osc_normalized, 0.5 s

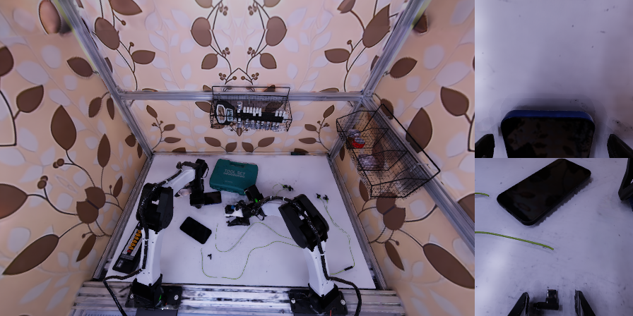R 303 38 19, -17 81 -57, 98 22 2, 34. L 419 207 21, -2 6 -100, 98 17 -1, 93. Camera -58 -25 896, 65 3 -76, 3 -100 -2

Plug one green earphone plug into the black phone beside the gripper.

[0.001, -0.001, 0.002, 0.000, 0.000, -0.001, 0.29, 0.001, 0.001, -0.001, 0.000, 0.000, 0.000, -1.00]
